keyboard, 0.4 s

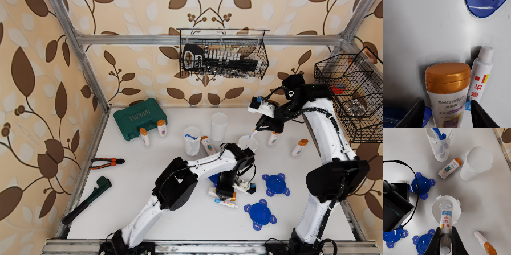R 252 628 507, -52 83 17, 32 0 95, 13. L 127 862 342, -5 98 -18, -25 -18 -95, 57. Camera 887, -1 78 63, 100 1 0

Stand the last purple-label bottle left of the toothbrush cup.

R> x5 L> a2 f8 j1 x11
